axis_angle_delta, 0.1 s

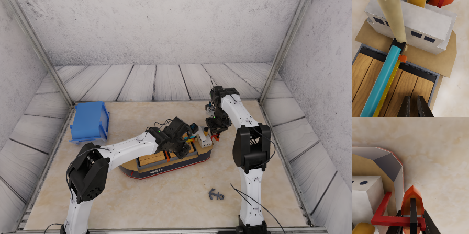R 431 -243 105, 2 4 -100, 27 -96 -3, 25. L 348 -99 103, 35 -45 -83, -79 -61 0, 9. Camera -136 -49 865, 66 -1 -75, -2 -100 -1

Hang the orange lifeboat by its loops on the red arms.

right position: 0.1 0.0 -0.2; rotation: -0.72 0.24 -0.65 0.1; gripper: 1.5
left position: 0.0 0.1 -0.4; rotation: 0.77 0.63 0.09 1.0; gripper: 0.9
